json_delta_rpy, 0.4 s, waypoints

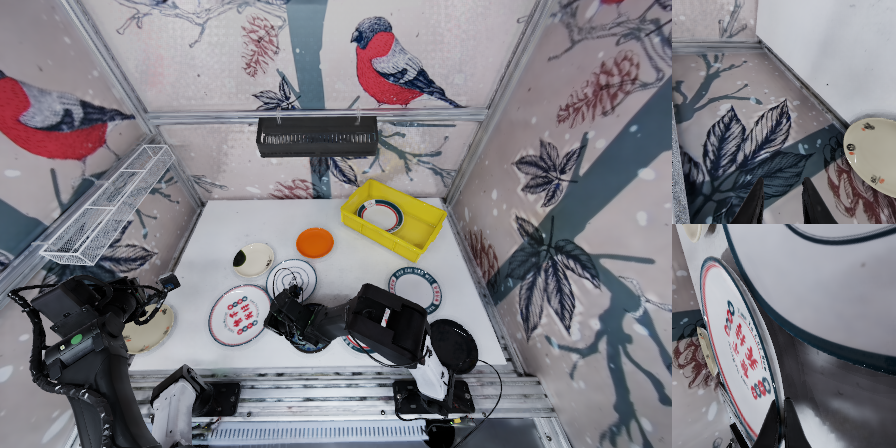R 198 161 25, 22 74 -63, -18 -61 -77, 5. L 218 446 242, 75 35 -57, -52 -23 -82, 28. Camera -52 -56 795, 64 0 -77, -1 -100 -1

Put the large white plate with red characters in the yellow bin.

{"right": {"position": {"x": -1.6, "y": -0.7, "z": 58.1}, "rotation": {"roll": 1.6, "pitch": -0.6, "yaw": 0.6}, "grip": 0.00}, "left": {"position": {"x": 0.0, "y": -0.1, "z": -0.1}, "rotation": {"roll": -0.1, "pitch": 0.0, "yaw": -0.1}}}
